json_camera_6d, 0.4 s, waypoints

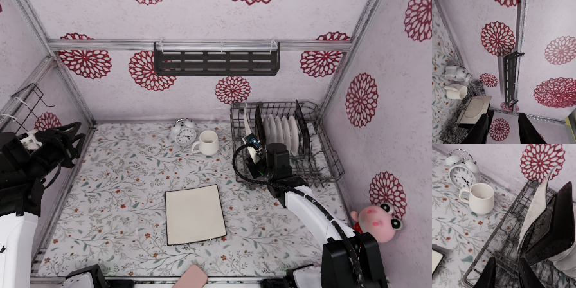R 127 38 860, -32 -33 89, 84 -53 11, 27. L -376 -35 654, 25 -62 75, 4 -77 -64, 36. Camera 896, 0 -63 -78
{"right": {"position": [0.127, 0.038, 0.860], "rotation": [-0.431, -0.786, -0.443, 0.844, -0.525, 0.112], "gripper": 0.027}, "left": {"position": [-0.376, -0.035, 0.654], "rotation": [-0.968, -0.188, 0.167, 0.038, -0.765, -0.643], "gripper": 0.036}}

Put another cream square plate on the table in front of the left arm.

{"right": {"position": [0.147, 0.003, 0.891], "rotation": [-0.224, -0.915, -0.335, 0.967, -0.251, 0.038], "gripper": 0.028}, "left": {"position": [-0.376, -0.034, 0.654], "rotation": [-0.967, -0.190, 0.167, 0.039, -0.765, -0.643], "gripper": 0.036}}
